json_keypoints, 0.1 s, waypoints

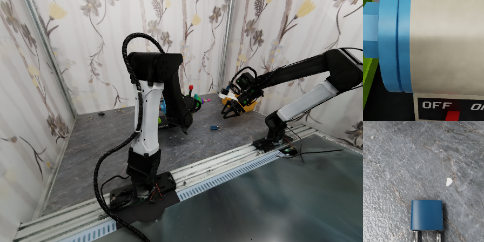R 202 -169 93, 31 64 -70, 88 -48 -4, 53. L 332 79 60, 92 2 -38, 3 -100 1, 39. Camera -328 326 430, 80 -37 -48, -42 -91 0
{"right": {"points": [164.4, -245.9, 176.4, 170.1, -151.4, 94.0, 234.3, -186.2, 91.0]}, "left": {"points": [221.1, 76.3, 105.7, 332.6, 49.2, 59.9, 331.1, 108.3, 59.3]}}

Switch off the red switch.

{"right": {"points": [164.0, -245.7, 175.8, 168.8, -151.2, 93.4, 233.5, -186.1, 90.0]}, "left": {"points": [183.1, 71.8, 121.1, 292.1, 41.3, 71.2, 292.4, 101.4, 71.3]}}
